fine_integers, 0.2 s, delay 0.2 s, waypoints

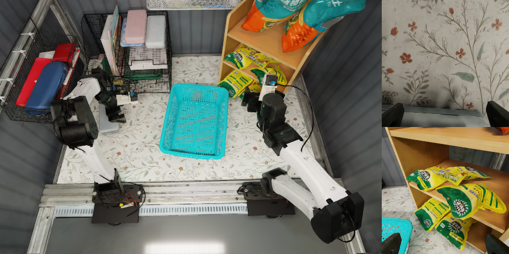R 318 -261 255, 96 -7 -27, -9 -100 -3, 90. L 359 317 57, 7 -24 -97, -97 -25 -1, 90. Camera -186 -5 936, 46 1 -89, -2 -100 -2
31793,-26114,25500,24754,-1394,18869,8980,35942,31708,5683,23511,-18311,3025,8980

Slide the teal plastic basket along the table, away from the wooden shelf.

31795,-26115,25509,24752,-1395,18873,8980,33742,19812,14554,29198,-6848,5710,6827
